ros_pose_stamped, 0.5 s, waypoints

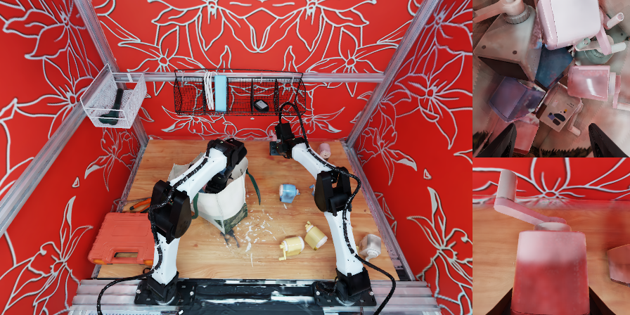R 608 -142 89, 65 2 -76, 2 -100 0, 55. L 342 155 149, 12 31 -94, 98 -21 6, 73. Camera -135 67 880, 65 0 -76, 0 -100 0
right_pose: {position: {x: 0.6078, y: -0.1423, z: 0.0893}, orientation: {x: -0.938, y: -0.008, z: -0.347, w: 0.005}}
right_gripper: {position: 0.0551}
left_pose: {position: {x: 0.3416, y: 0.1547, z: 0.1489}, orientation: {x: -0.764, y: -0.624, z: -0.145, w: 0.081}}
left_gripper: {position: 0.0726}

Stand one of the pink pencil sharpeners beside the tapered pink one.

right_pose: {position: {x: 0.6044, y: -0.1479, z: 0.0561}, orientation: {x: -0.944, y: -0.004, z: -0.329, w: -0.002}}
right_gripper: {position: 0.0150}
left_pose: {position: {x: 0.3295, y: 0.1670, z: 0.1377}, orientation: {x: -0.764, y: -0.614, z: -0.147, w: 0.138}}
left_gripper: {position: 0.0722}
